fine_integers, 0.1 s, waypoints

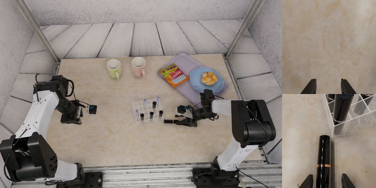R 276 -174 25, 5 78 -63, 100 -7 0, 39. L 249 307 138, -1 -18 -98, -100 1 1, 32. Camera -83 26 873, 53 -1 -85, -3 -100 -1
27622,-17374,2497,-17500,-16420,-8446,3884,24877,30702,13781,21193,-21278,1746,3227

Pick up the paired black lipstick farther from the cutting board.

27278,-16827,1630,-17568,-16307,-8265,3986,24937,30677,13765,21205,-21350,1667,3292
